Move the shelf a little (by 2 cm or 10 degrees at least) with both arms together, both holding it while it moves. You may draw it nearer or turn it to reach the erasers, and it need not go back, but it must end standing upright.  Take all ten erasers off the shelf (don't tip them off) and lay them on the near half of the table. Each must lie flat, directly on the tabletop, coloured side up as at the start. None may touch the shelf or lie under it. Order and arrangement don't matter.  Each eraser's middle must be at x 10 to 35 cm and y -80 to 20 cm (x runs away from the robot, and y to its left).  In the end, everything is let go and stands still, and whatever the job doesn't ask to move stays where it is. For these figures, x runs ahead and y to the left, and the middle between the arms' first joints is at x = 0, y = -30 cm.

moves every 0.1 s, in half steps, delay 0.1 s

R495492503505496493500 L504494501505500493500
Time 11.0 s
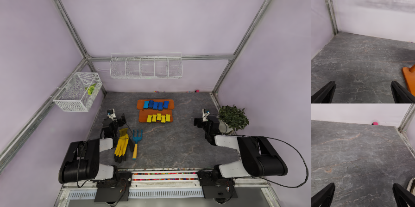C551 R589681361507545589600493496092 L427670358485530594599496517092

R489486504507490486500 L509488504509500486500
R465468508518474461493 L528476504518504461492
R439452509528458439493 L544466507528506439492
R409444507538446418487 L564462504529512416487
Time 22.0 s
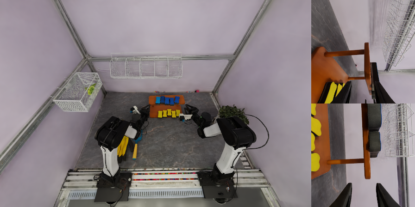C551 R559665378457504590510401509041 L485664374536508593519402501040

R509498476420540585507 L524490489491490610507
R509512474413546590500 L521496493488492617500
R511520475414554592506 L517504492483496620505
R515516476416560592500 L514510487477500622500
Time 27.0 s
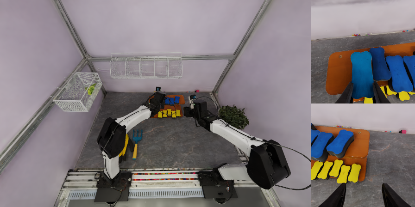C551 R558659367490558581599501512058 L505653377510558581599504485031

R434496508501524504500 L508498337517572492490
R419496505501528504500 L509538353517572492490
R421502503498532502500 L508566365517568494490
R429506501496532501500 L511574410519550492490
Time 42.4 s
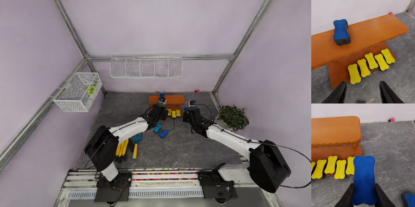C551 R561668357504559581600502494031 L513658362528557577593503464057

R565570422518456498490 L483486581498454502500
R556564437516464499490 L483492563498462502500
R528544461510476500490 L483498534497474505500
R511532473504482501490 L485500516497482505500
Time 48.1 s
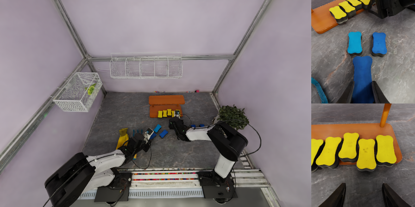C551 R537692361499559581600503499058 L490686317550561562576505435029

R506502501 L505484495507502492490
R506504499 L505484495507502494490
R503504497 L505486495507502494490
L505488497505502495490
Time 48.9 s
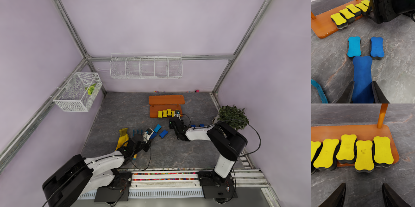C551 R538692361502559581600502496058 L491684317552557564575505434029

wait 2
R499502504 L508492507505502495490
R496502509500498500500 L515484513512502489490
R498506529 L516506515514502489490
R498506549500496500500 L511534514510502492490
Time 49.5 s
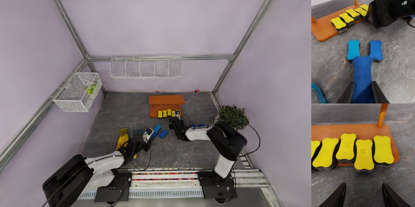C551 R538693361502559581600501496058 L492683318554553565575505434029

R497506564 L500560500498502502490
R501504569 L492558493493500508490
R497500554 L498524500
R494496538502494502500 L499510504
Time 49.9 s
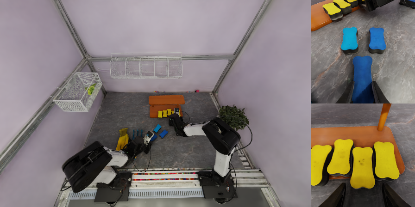C551 R539696369504560580600501495058 L491693316553557562574504433029

R491492523505496503500 L499502506500498500517
R491490516505496503500 L497506505500498500517
R493492514 L497508503498498502513
R494492511 L496508501
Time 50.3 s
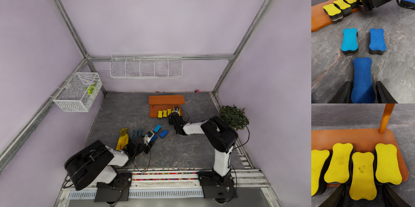C551 R539696371503560580600501495058 L492693317554556563574504433045

R494492511 L496508501
R494492511 L496508501
R494492511502496502460 L493502497495500503500
R496494509502498502460 L492494493495500505500
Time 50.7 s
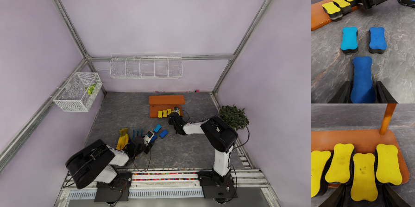C551 R538696372502559581600501496049 L491694317554557562574504433045

R499494506500498502476 L495460497497498503500
R500498500500498500486 L499430504
R502480498498500498486 L511430530502484498500
R503460495498500498486 L518452547500472498500
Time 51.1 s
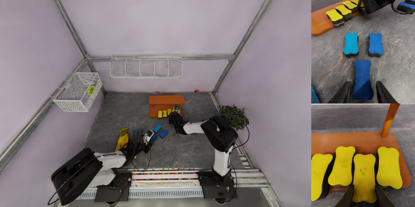C551 R538695373501559581600502497030 L492686317554554564574505433045

R502436483500498500490 L528498565491458504500
R504412472502496502490 L538514582489448504500
R517422435507482503490 L551506602492440502507
R532454395504470501490 L555494613498436498507
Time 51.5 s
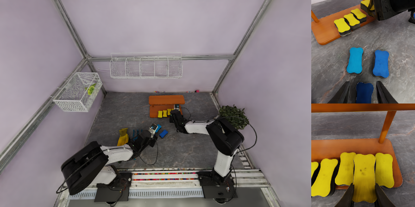C551 R538686372499557582600503499030 L500684328543558570584504445046

R561500358497454495490 L555488613502434498509
R573514355494446493490 L550492610500432498506
R579506374501448496490 L546506599498436500505
R573498392506450501490 L542518591498442502500
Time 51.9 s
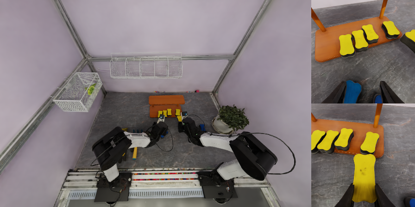C551 R551686350486561578599501517030 L514683347523556579596502471057

R549502424508462500490 L524534562497456505500
R533512446504474501490 L510544539495470507500
R506512470502482500490 L493534514495480507500
R496508480500488500490 L491516504497488507500
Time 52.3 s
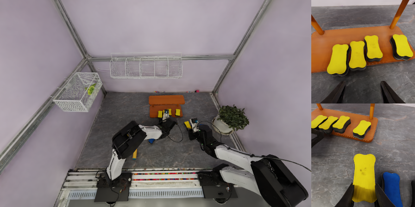C551 R562687339476559577596500529030 L522687358509557582599501489058

R491500488502492502490 L490502500499490504500
R494498491 L494496501501492504500
R496498491 L496496501501494504500
R498500490 L496496501501494504500
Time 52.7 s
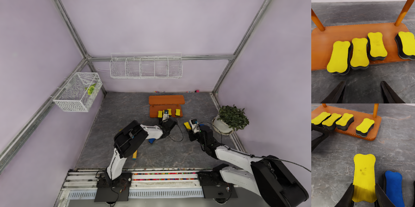C551 R562687338474559576594500533030 L521689359506558582600502491058

R498500490
R499502494 L496502499
L496504499
L498504500
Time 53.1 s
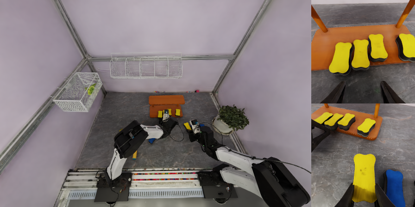C551 R562687337472558576594500534030 L521688359503557582600503494058

hold
hold
hold
hold
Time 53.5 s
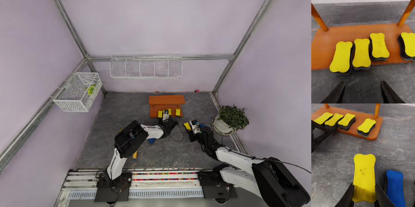C551 R562687337472558577594501534030 L520689359503558582600504494058

R495494507507496503490 L503498505
R490486512515492505490 L502500510500502500500
R495506513515492505490 L502506530
R499528513515496503490 L500512547
R504550499502498500490 L501516561
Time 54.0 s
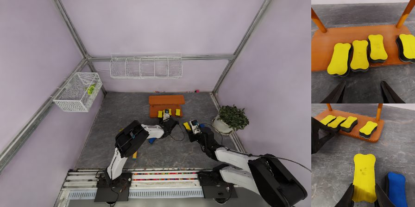C551 R561689338469555578593501536030 L522689360503557582600504494058

R504552489493498495490 L496516568
R502520500 L499510551
R501502506 L503504532
R501498506502500500517 L507502513500506498500
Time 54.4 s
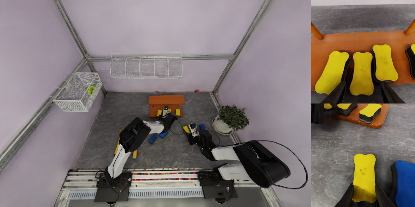C551 R562697336470559575593501537030 L521691370501557582600504496058

R501498504500500500517 L506500507
R500500502500500500513 L505502505
L503502505
L503500505
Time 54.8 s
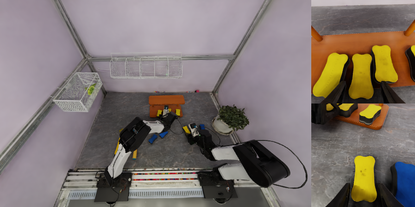C551 R562697336470558575593501537046 L521691370501557582600504495058

L505500505
R502496498498500498500 L503500505500504498460
R503492493493500497500 L501498506500502498460
R503462495496500499500 L499498504500500500475
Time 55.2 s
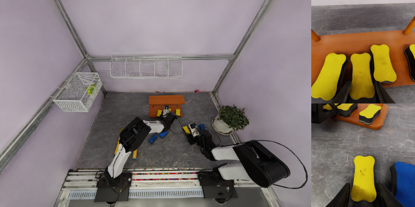C551 R562697336470559575593500537046 L522691370503558582600504493035

R502436500 L500496502500500500486
R500442502498500500500 L500476500500500502486
R499470496494500499500 L497458497498500502486
R503510487487500495500 L499434486502502500490
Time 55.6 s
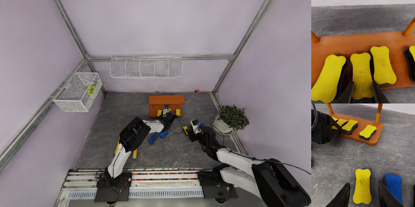C551 R561685338469553579593500537046 L522691371503558582600504493030

R503520487487500495500 L498412474505504495490
R501506494493500497500 L497408427509522492490
L492418385510538490490
R498490509502506502500 L483452346507556496490
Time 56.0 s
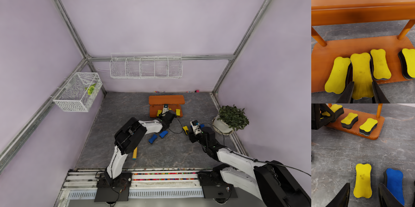C551 R562687336470558576593501537046 L519684366507557582599503489030

R496482519507510503500 L485468335505566497490
R477480544510526506500 L477478337505572497490
R455478565510540508500 L474478340503574497490
R421482587512550510507 L474476342505576495490
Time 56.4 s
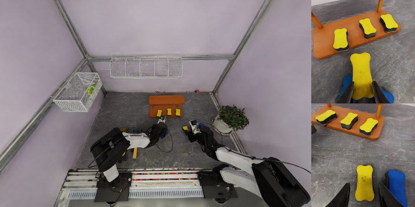C551 R559688338472559576594500535046 L511684339530560574591505459030

R405480602514560509507 L477478339505576495490
R397484610519564510510 L480486353507570492490
R399486610521566512507 L481494367507562492490
R423504588518556508505 L488504404505544493490
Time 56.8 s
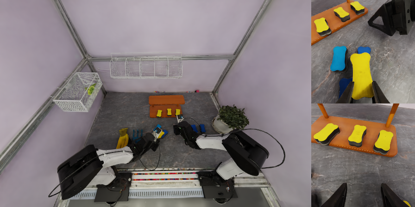C551 R538689352485556581598500518057 L503683315553559560572505431030

R445524565511544506500 L492510434503530495490
R484528532504530501500 L500504463501518496490
R504524511502522498500 L503498477503512495490
R514510499502516498500 L505490485503508495490
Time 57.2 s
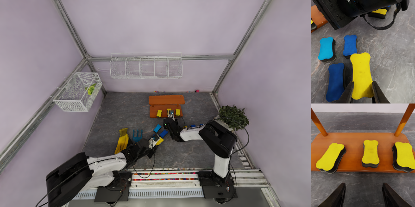C551 R527691363497551586600503502059 L500685307561559553562505422030

R510504500502512498500 L503490487503506495490
R508506498502508498500 L501492487503504495490
R506506499502508498500 L501492487503504495490
R506506499502508498500 L500494490
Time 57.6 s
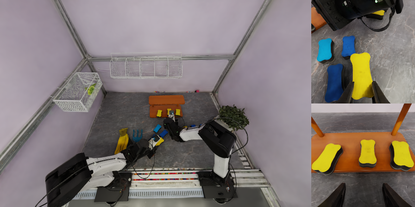C551 R527691363499551586600503500059 L501685306562558552561505421030

R506506499502508498500 L501496496
R504504499500506498500
R504502499
hold
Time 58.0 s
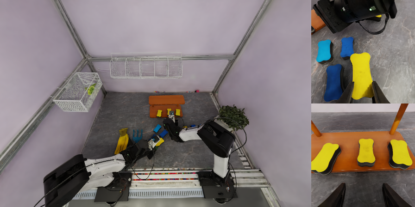C551 R528692363501550586600502497059 L501684305564557552560505420030

hold
hold
hold
hold
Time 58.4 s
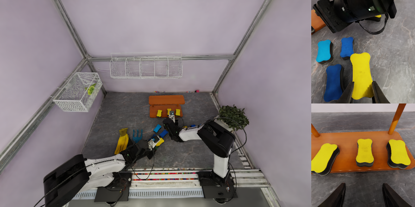C551 R528692363503550586600502496059 L501684305564557552560505420030

hold
R496496509504498501500 L509496496505514495490
R494492518507498503500 L519490492510530490490
R497500542508496500500 L513510503512528489490
R501506563508496500500 L504530520510518492490
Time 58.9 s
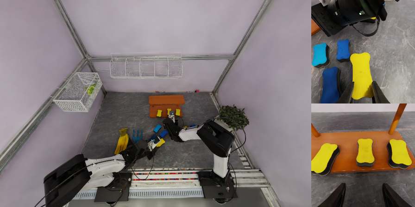C551 R528692364502550587600502496059 L502684304569554548554505416030

R507510580506496499500 L493552508500510502490
R508510584 L491552496495508507490
R499502564504496501500 L497524497498506502490
R493496542504494501500 L498510500
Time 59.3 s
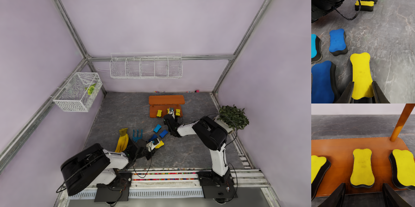C551 R530695375505548587600501494059 L500693304570557543549505413030

R492496520502494502500 L499502504500500498517
R492498510502494502500 L499500504500500498517
R493500506500494502500 L497504505498500500513
R495500505500494502500 L497506503
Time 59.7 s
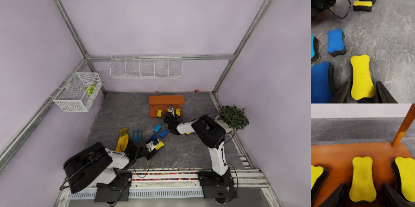C551 R530695378505548588600501494059 L500693304571556542548505413045

R495500507500494502500 L496506501
R495500505502494502500 L498506500
R495498505502494502460 L495500497497498503500
R499498504502496500460 L492494493493498506500
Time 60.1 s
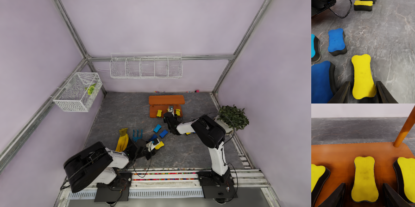C551 R529695379503547588600501496050 L500693304571557542548505413045

R502498502500498500475 L493464497497498505500
R504500499500500500486 L497432505498496500500
R503480497498500498486 L506428536503484495500
R505460495498500498486 L505446562503470495500
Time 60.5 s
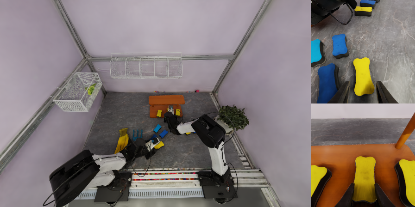C551 R529695379502547588600502497030 L500686304572555543548506413045

R503436485500498500490 L498488593496452501500
R501406475505496503490 L493502618494438501500
R501412430510478506490 L495500638496430499506
R508436386509462504490 L498488650503426495506
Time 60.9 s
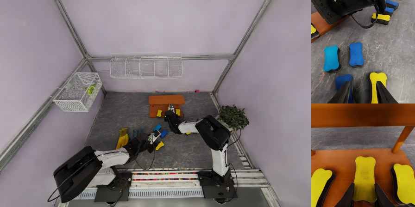C551 R529687378500546589600503499030 L502685316561558554564505423046

R522478348504442499490 L501478655507424492508
R527490341503430497490 L499474656509422492505
R531486348506426499490 L498478652510424490506
R531480358509426502490 L496486644510426492500
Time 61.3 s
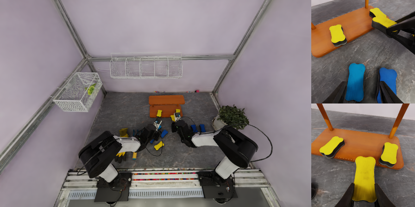C551 R537687353479550584597500524030 L505685339541557572585505448056

R526484392511440506490 L492510616507438494500
R523496415511454506490 L493526592503450497500
R505502450507470503490 L489526554502466500500
R498500470504482501490 L488516529500478500500
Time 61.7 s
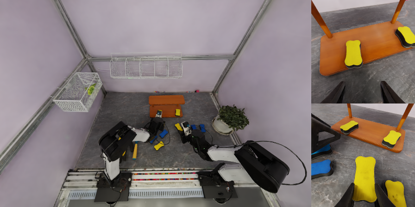C551 R545688336459549577588500547030 L508687357522553581596504471058

R489488488505490503490 L486502513502486500500
R494486493505494505490 L490492512502488500500
R497488495503496503490 L492492512502490500500
R499490494 L492492512502490500500
